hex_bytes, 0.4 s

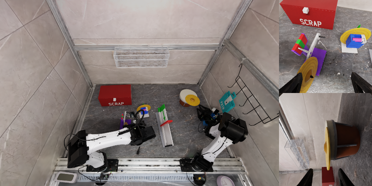R 478 789 497, -29 8 95, 3 100 -7, 46. L -46 727 332, -20 62 76, 97 0 26, 87. Camera 901, 0 77 64, 100 0 0

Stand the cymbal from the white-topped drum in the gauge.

80C7FE8227FF80880582B800800800800800800134
